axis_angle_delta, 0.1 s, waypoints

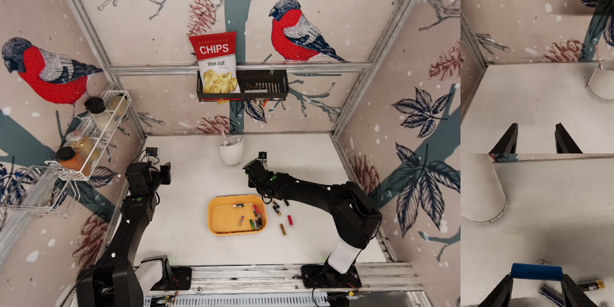R 377 -74 107, 72 -6 -69, -8 -100 0, 49. L 366 323 213, 92 -6 -39, -6 -100 1, 37. Camera -109 55 858, 63 0 -77, -1 -100 -1

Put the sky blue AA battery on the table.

right position: 4.9 -1.8 -6.4; rotation: -0.03 0.84 0.54 0.9; gripper: 3.8
left position: -0.1 0.0 0.1; rotation: -0.89 0.22 0.41 0.4; gripper: 3.7
